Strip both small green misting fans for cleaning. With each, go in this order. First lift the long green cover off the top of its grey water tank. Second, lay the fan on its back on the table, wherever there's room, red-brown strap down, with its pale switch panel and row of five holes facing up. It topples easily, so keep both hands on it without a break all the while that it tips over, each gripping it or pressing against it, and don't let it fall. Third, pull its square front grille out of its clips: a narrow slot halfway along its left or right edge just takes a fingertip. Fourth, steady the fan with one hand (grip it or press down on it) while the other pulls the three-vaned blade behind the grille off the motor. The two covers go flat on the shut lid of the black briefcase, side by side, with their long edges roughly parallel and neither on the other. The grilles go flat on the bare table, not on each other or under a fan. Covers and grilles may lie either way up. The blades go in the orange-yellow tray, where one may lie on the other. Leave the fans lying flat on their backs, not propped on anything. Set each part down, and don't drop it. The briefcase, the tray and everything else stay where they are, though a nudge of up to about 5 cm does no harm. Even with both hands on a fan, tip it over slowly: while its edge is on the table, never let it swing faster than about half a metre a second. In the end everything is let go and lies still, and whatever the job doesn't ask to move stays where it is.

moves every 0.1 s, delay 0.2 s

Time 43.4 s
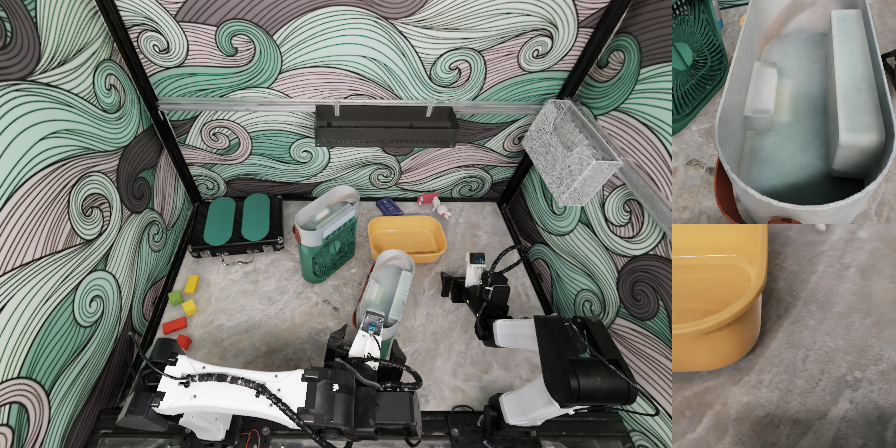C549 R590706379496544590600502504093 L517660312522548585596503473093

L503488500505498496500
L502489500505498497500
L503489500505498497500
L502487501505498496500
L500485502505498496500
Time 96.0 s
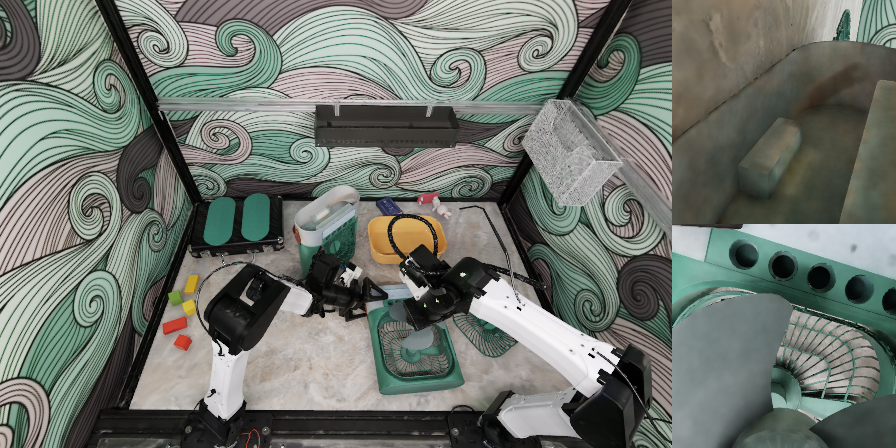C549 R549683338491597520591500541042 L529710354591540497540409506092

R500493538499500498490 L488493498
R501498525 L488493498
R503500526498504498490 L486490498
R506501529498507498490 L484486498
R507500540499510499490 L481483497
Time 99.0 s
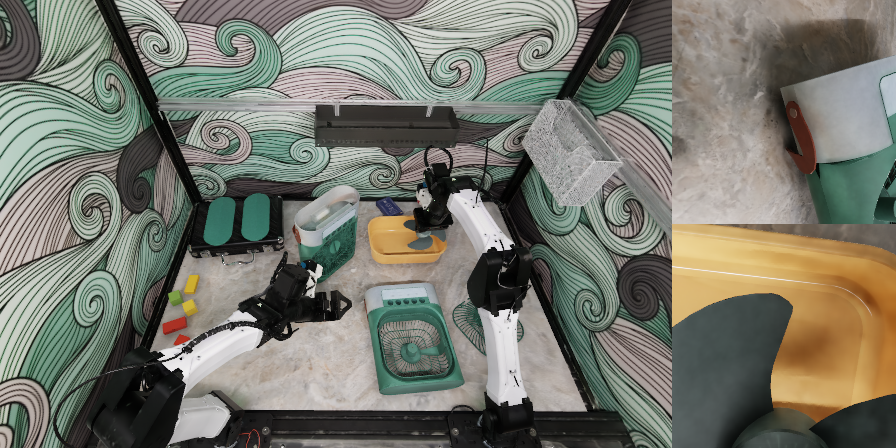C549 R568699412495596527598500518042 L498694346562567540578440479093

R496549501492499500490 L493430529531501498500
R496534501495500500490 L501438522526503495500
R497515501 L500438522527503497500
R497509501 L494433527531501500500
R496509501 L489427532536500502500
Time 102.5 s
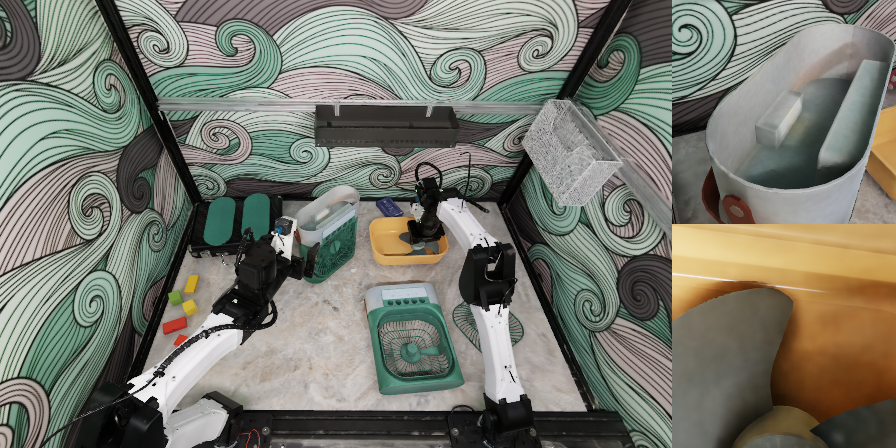C549 R567714413496598520598501519042 L478660373533524591594500466093

L500502500
L500503500
L500503500
L500503500
L500503500
L500503500
L500503500
L500503500
R500499500500499500540 L505509507505499498500
R500499500500499500540 L509516515511499495500
R500485501503500501539 L511520521514500494500
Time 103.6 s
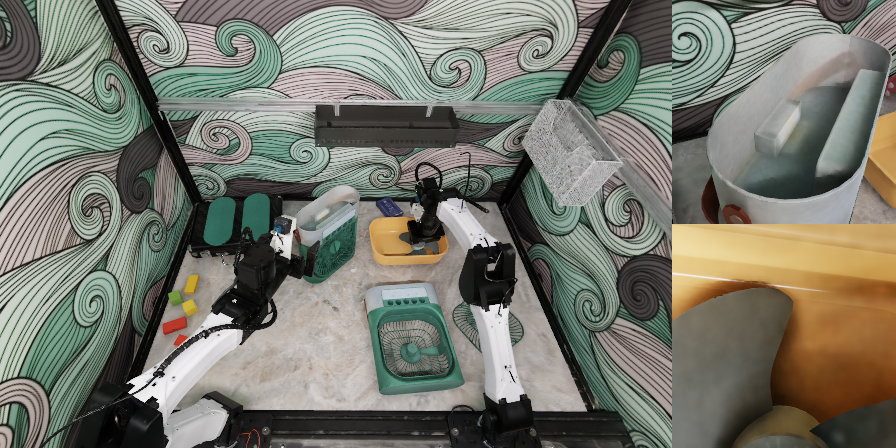C549 R567714412496598519598501519054 L478659374534521592594500466093

R500475501505500501514 L510516521515499494500
R501468501506500501508 L508497518517499493500
R501468501506500501500 L506485511516500494500
R501462502508500501500 L503485508512499496500
R501457503509500501500 L503491506507500498500
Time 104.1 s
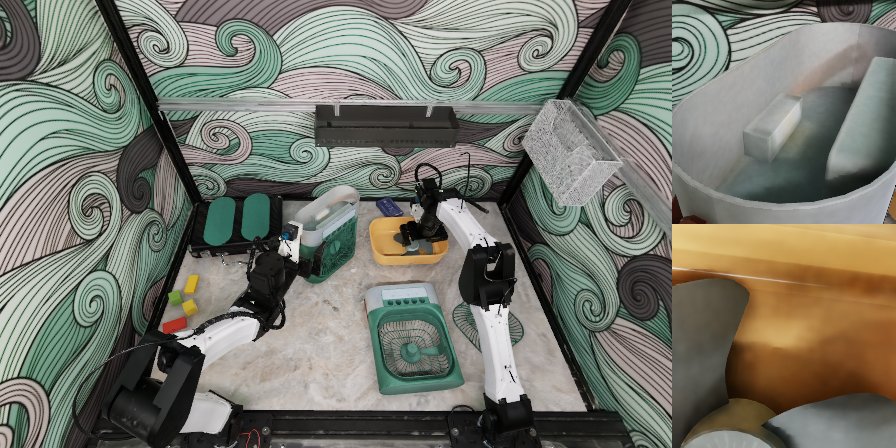C549 R567714412495598518598501519092 L481668382535509593594499465093

R501452505511500501500 L504499506503500499500
R501448508512500501500 L504502507
R501448508513500501500 L504500508
R502451508512500501500 L504498508
R502452508512500501500 L504499508
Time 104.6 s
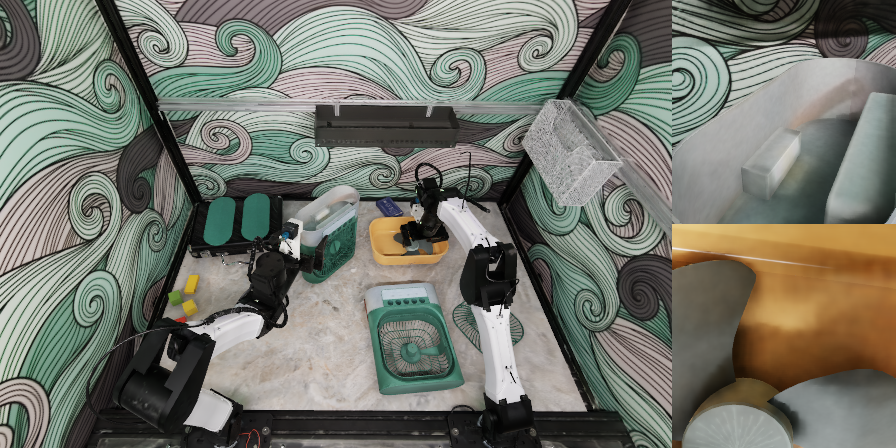C549 R567712410495598518598502519092 L482666384535503594594499465093

R502452508512500501500 L504500507
R502454508512500501500 L503501506
R502456508511500501500 L502501504
R502459508511500501500 L502501503
R502461508510500501500 L501501503
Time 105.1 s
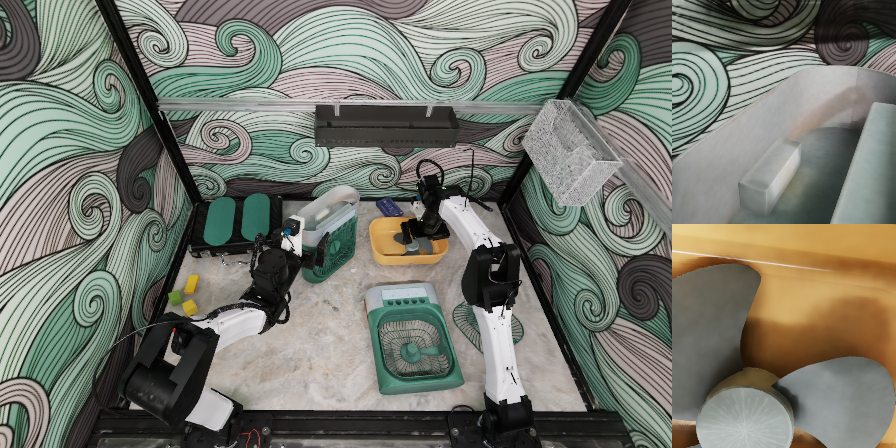C549 R567709411495598520598502519092 L483665386535502594594499465093

R502461508511500501500 L501501503
R502461508511500501500 L501501502
R502463508510500501500
R502471508508500501500
R502485507505500500500
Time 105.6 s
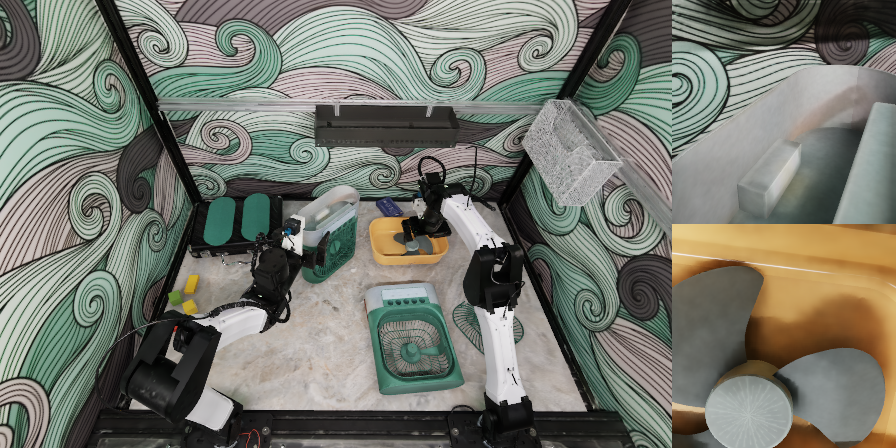C549 R567703411494597524598502519092 L483666386535503594594499465093

R502496505
R502500503
R502501502
R501501502
hold
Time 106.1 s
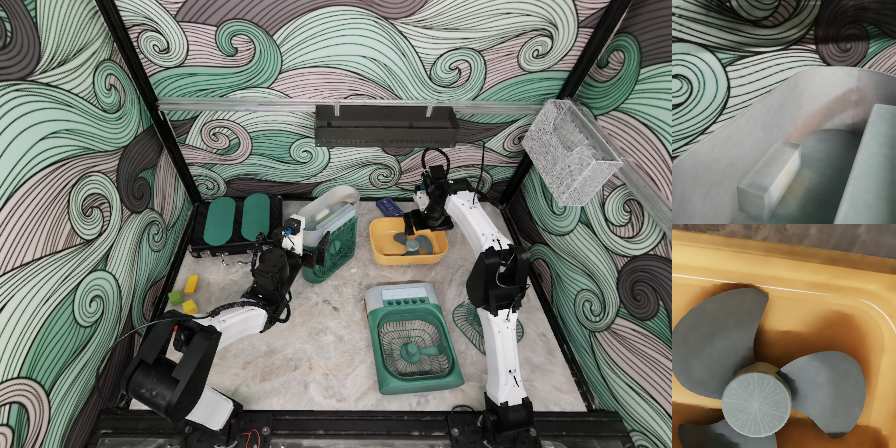C549 R566699412493596528598501520092 L483665386535502594594499465093

hold
R501503500
R501504500
R500504500
R500504499
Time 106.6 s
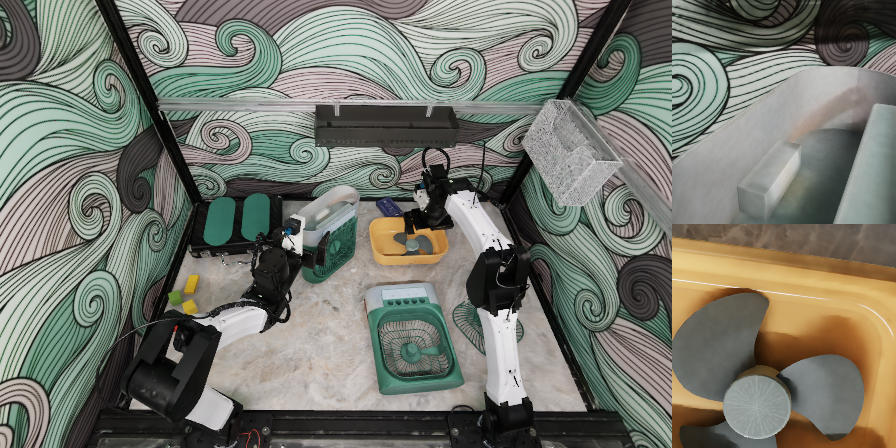C549 R566698413493595529598501520092 L483665386535502594594499465093

R500504499
R500504499 L500501500500500500495
R501504499 L500500500500500500495
R500503499 L500500500500500500490
R500504499 L500500500500500500490
R500504499 L500500500500500500495
R501503499 L500500500500500500495
R501503499 L500500500500500500495
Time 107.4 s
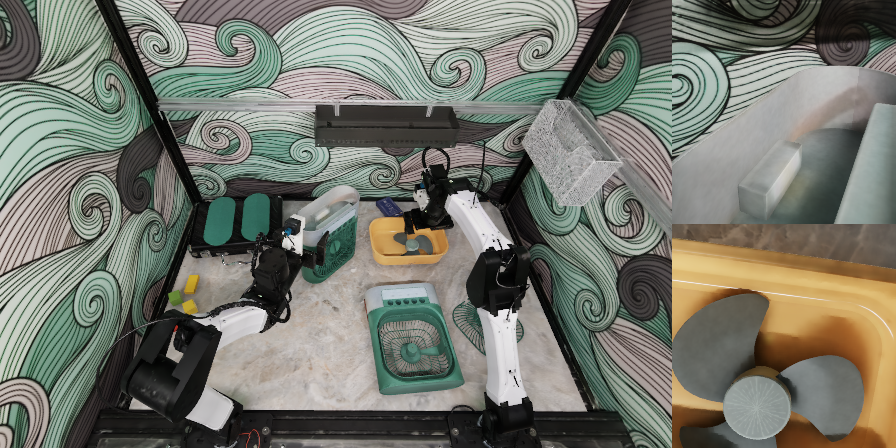C549 R566698413493595529598501520092 L483665386535502594594499466089

R500503499 L500500500500500500505
R500503499
R500503499
R501503499
R500503499
R500503499
R500503499
R500503499
R500501499
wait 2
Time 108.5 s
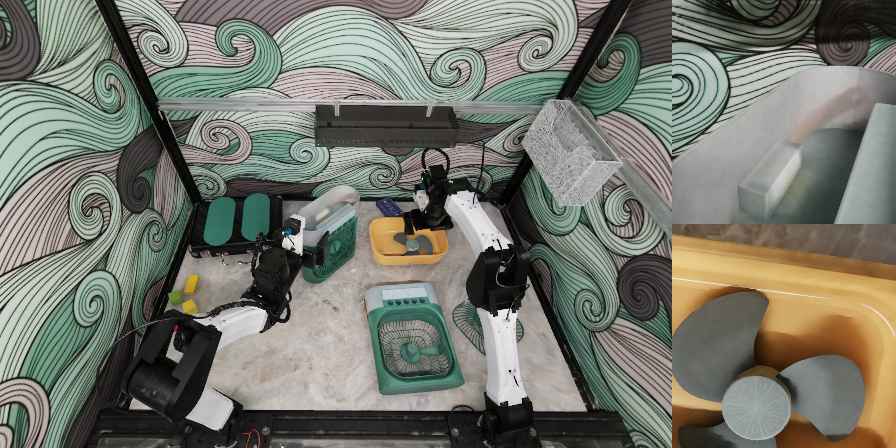C549 R566699412493596528598501520092 L483665386535502594594499465089

hold
R496489500503495504500 L497500497500503500500
R491477500506489509500 L494500494500506500500
R486470499508483513500 L489500489500512500500
R482458501512480516500 L485500484500517500500
R478448502516478518500 L484500479500520500500
R475446502518477518500 L486500477500522500500
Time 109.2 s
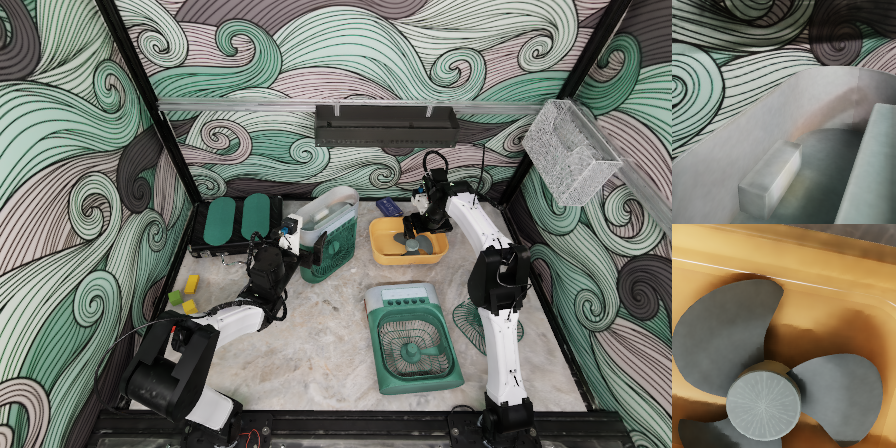C549 R565700411484595526595508529092 L480665386541502591591499459089

R472449500518476518500 L495500480500518500500
R471452499517476518500 L503500483500513500500
R470453498517476519500 L507500485500509500500
R470453497518476519500 L507500487499507499500
R469451495518476520500 L506500488499507499500
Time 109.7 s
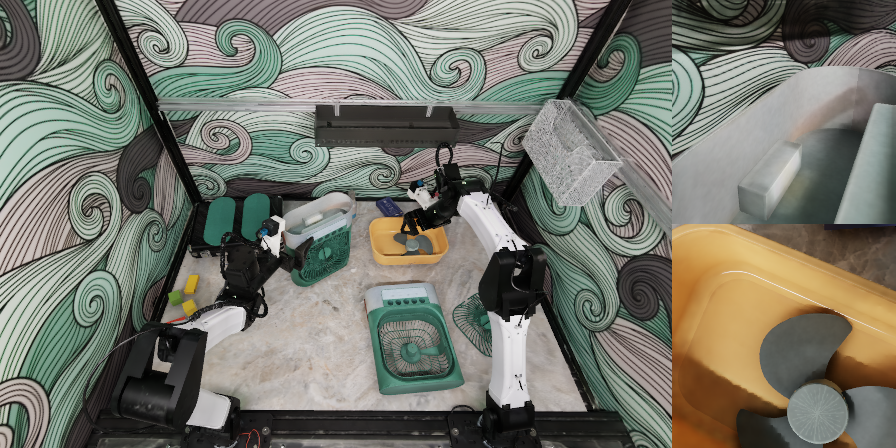C549 R558691411460586530583520553092 L475665383553502585585499447089

R467449494519476520500 L505500488499506499500
R465448493519476520500 L505500490499505499500
R464449491518476520500 L503500494
R463449489518476521500 L501500498
R464450488518476521500
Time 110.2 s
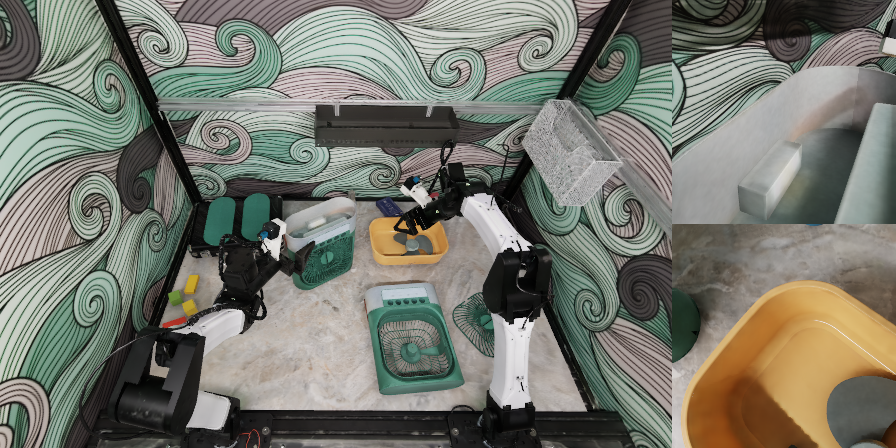C549 R549685410437573528563526573092 L477665380558502582582499442089

R463451486518476521500
R462453484517476521500
R461455483517475521500
R462457482517475521500
R463459483517475521500
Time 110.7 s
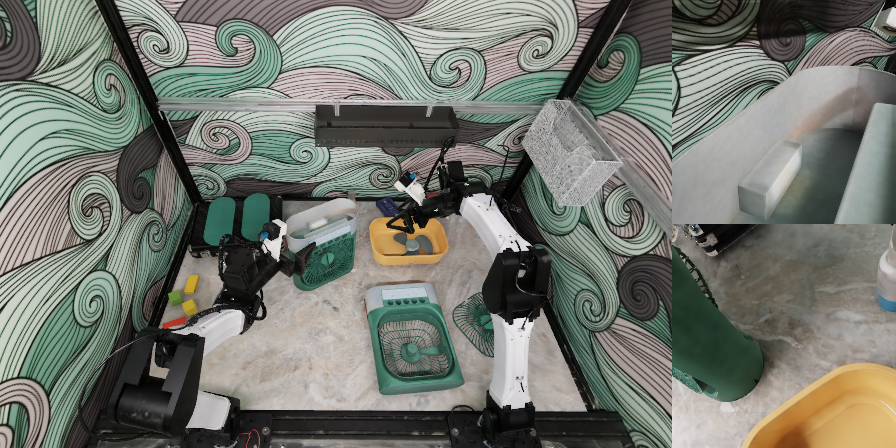C549 R539677407419555520539525589092 L477665380558502581581499442089

R464462484517476521500
R466467484516477520500
R470470483514479519500
R475471485513482517500
R483474489510487514500
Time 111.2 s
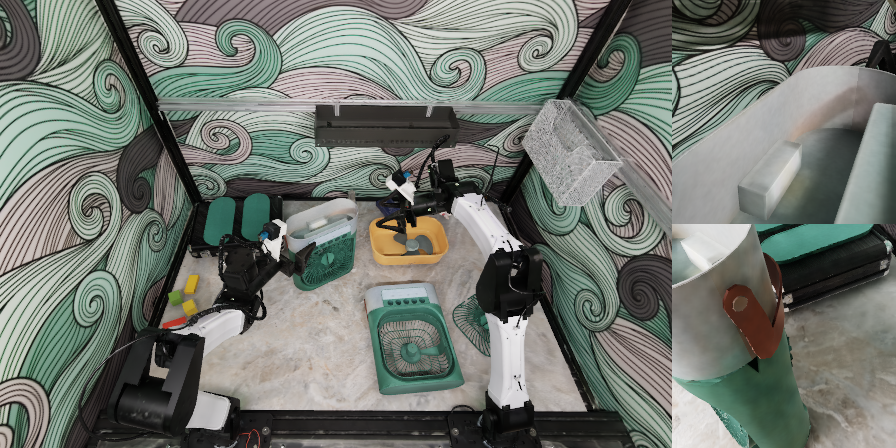C549 R527669403407536505512516598093 L477665380558502581581499442089

R486475490509489512500
R487477491508490511500
R486478491507490511500
R486480490507490510500
R486480490507490510500
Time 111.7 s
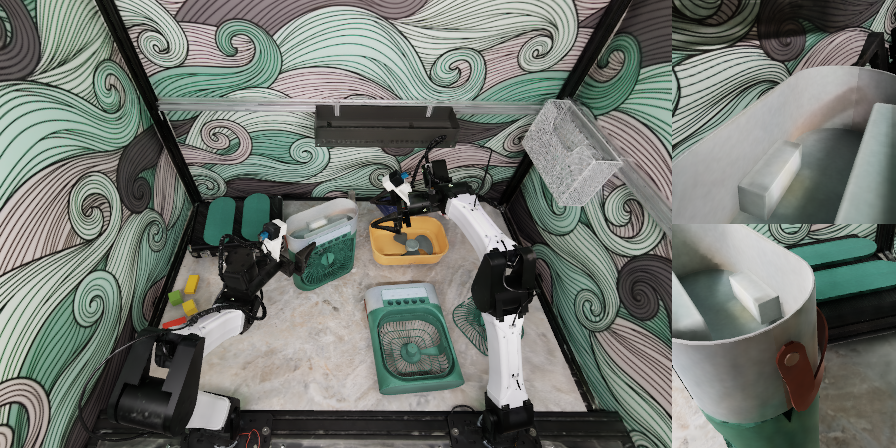C549 R523666401404527498501510600093 L477665380558502581581499442089

R487480490507490510500
R489480491506491509500
R492482492505492508500
R494484493503494507500
R496486492502495506500
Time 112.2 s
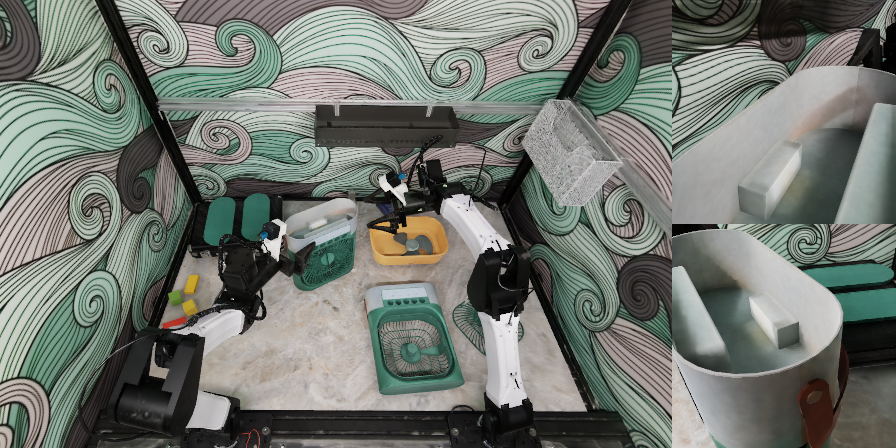C549 R520664400403522493494504600093 L477665380558502581581498442089

R496487492501496505500
R496488492501496505500
R497489493501496504500
R498491494500497503500
R499493496
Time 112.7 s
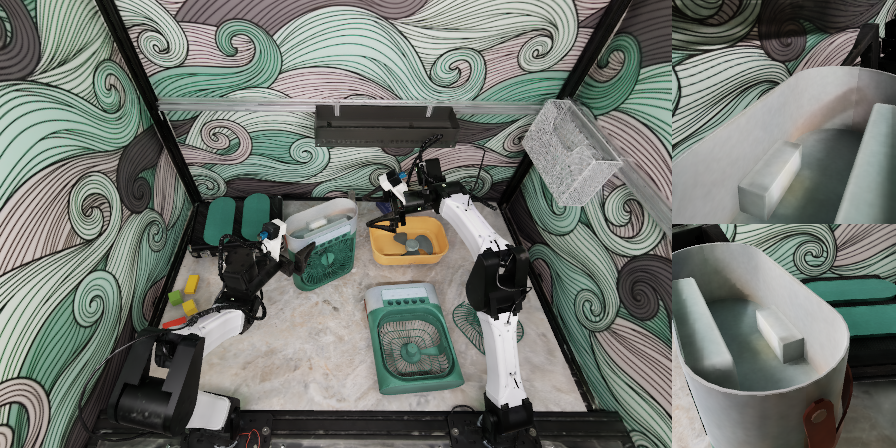C549 R519663399402518490491503600093 L477665380558502581581498442089

R500495498
R500496500
R500497500
R500497500
hold
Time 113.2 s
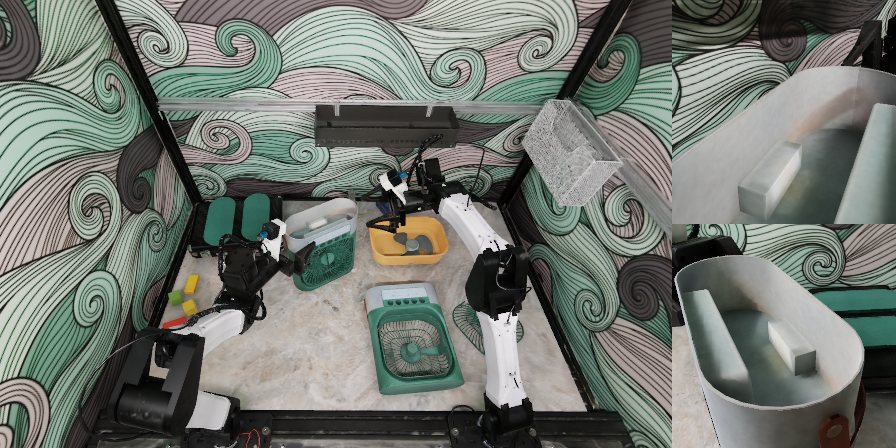C549 R518661399402516489489503599093 L476665380558502581581498442089

hold
hold
R492505498500500506500
R484510496500500512500
R484507496500500512500
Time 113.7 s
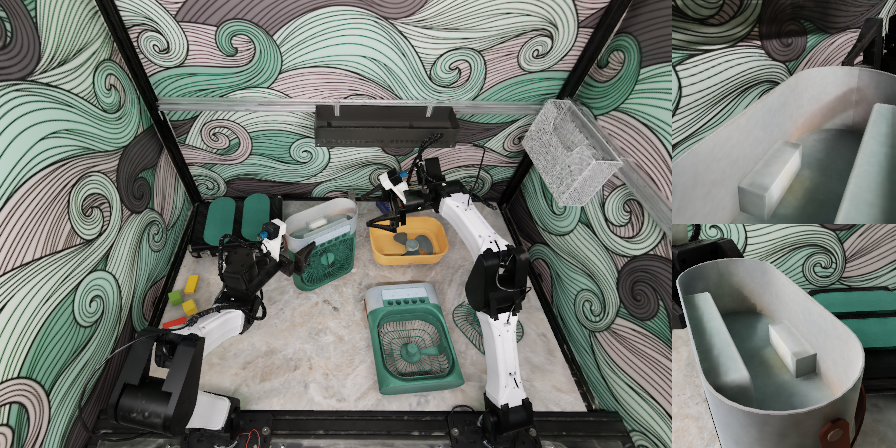C549 R518662399402516488489503599093 L476665380558502581581498442089

R481490501505500515500
R482480501508500516500
R483477499508501517500
R487478497507501514500
R487483496505501511500
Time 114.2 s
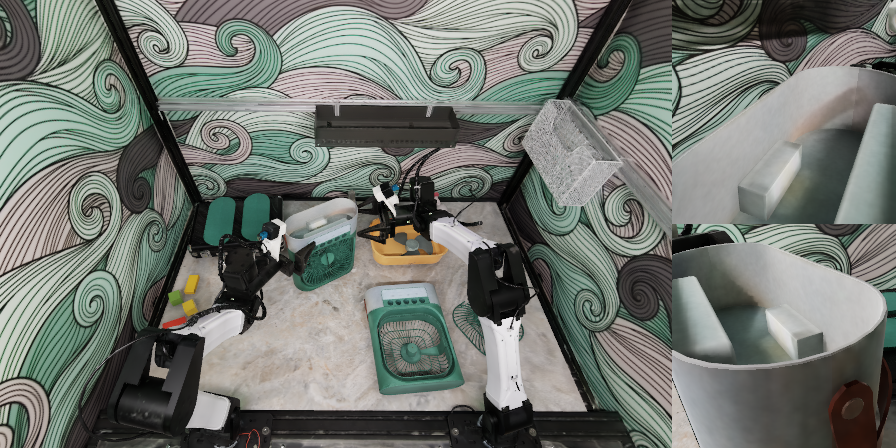C549 R512669398401504488488507599093 L476665380558502581581498442089

R488491497503501508500
R490499500500502504500
R492503503498503502500
R490505503498503501500
R488505502499503501500
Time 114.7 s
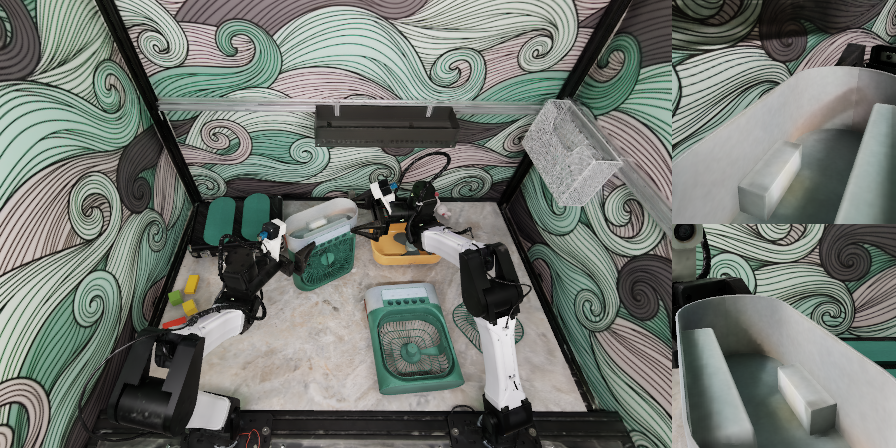C549 R508664396401496486486501599093 L476665380558502581581498442089

R488505502
R490505502
R492506502
R493506501
R493506501
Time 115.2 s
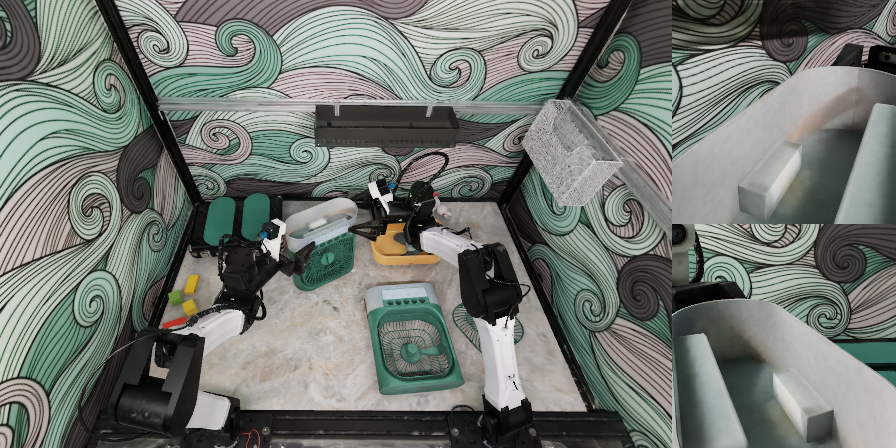C549 R506663396401496488488501599093 L476665380558502582582498442089

R495505501
R497505501
R499503500
R500502500
hold
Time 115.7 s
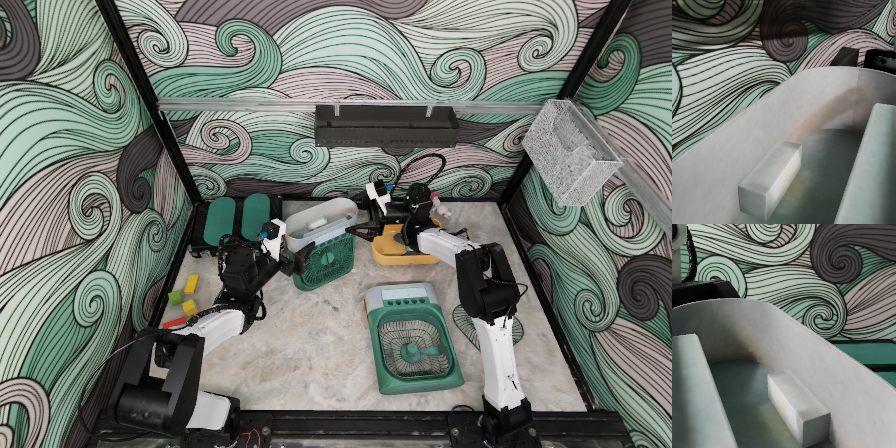C549 R505664397401495489489501599093 L476665380558502582582498442089

hold
hold
hold
hold
hold
